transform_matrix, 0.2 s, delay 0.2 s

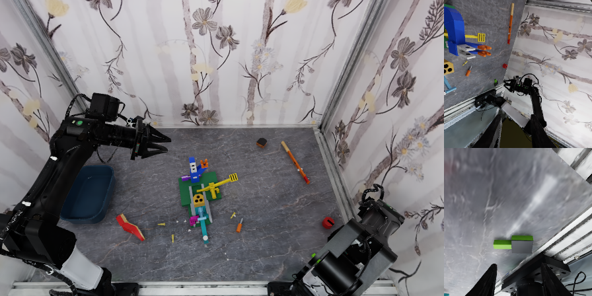R 106 -432 75, -10 19 -98, -86 -51 -1, 46. L 337 106 356, 15 -88 -45, 31 -39 87, 29. Camera -128 -65 903, 64 0 -77, 0 -100 0
right matrix: 0.505 -0.857 -0.100 0.106 -0.836 -0.514 0.193 -0.432 -0.217 -0.013 -0.976 0.075; gripper: 0.046
left matrix: 0.940 0.308 0.149 0.337 0.268 -0.388 -0.882 0.106 -0.214 0.869 -0.447 0.356; gripper: 0.029

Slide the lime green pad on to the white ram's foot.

right matrix: 0.496 -0.858 -0.136 0.099 -0.833 -0.514 0.204 -0.428 -0.245 0.013 -0.969 0.074; gripper: 0.047
left matrix: 0.941 0.304 0.152 0.336 0.267 -0.387 -0.882 0.106 -0.209 0.870 -0.446 0.358; gripper: 0.028
